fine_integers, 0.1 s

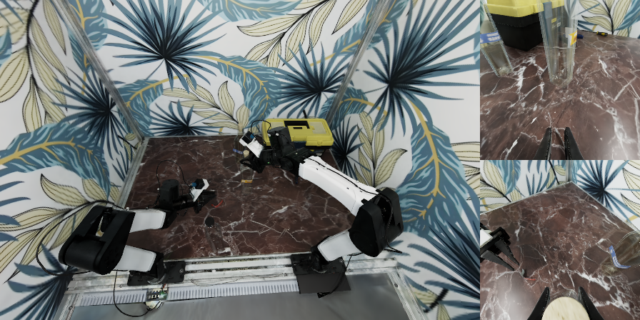R 342 -41 248, 41 74 -54, 86 -50 -3, 27. L 268 100 104, 38 -87 -32, -91 -41 2, 13. Camera -118 2 813, 63 -3 -78, -5 -100 0
34152,-4110,24758,-20774,-11729,-11152,2666,26767,9993,10424,17953,-11482,12733,1273

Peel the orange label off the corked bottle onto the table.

38481,-2431,28482,-20529,-10524,-13588,0,29121,8600,11721,18154,-10629,13756,1242
